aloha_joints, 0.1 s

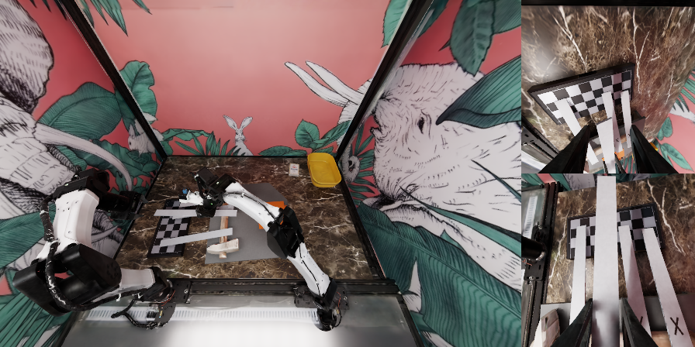R joints 55 134 131 -59 -26 -28, 264 189 151, -11 58 -81, 99 1 -12, 30. L joints 34 81 76 -73 16 -56, 255 417 184, 30 -13 -94, 95 -3 31, 49. Camera -43 -67 796, 64 1 -77, 3 -100 1
[0.598, 1.416, 1.319, -1.276, 0.278, -0.976, 0.54, 0.959, 2.341, 2.278, -1.033, -0.446, -0.491, 0.33]

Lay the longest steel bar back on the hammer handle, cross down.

[0.601, 1.425, 1.314, -1.300, 0.277, -0.991, 0.55, 1.018, 2.438, 2.420, -1.207, -0.293, -0.626, 0.00]
